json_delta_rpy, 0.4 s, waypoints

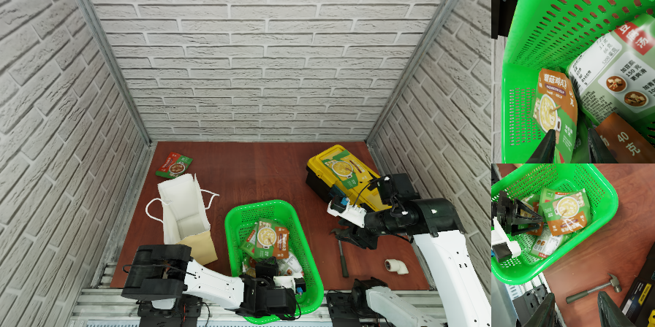R 150 -210 254, 21 49 -85, 91 -41 -1, 40. L 109 -31 65, 74 -36 -57, -63 -7 -77, 30. Camera -121 59 883, 63 1 -78, 1 -100 0

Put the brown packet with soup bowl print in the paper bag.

{"right": {"position": {"x": 0.0, "y": -0.1, "z": 0.0}, "rotation": {"roll": 0.0, "pitch": 0.0, "yaw": 0.1}}, "left": {"position": {"x": 2.8, "y": 10.1, "z": -3.0}, "rotation": {"roll": 2.1, "pitch": -3.1, "yaw": 0.7}}}
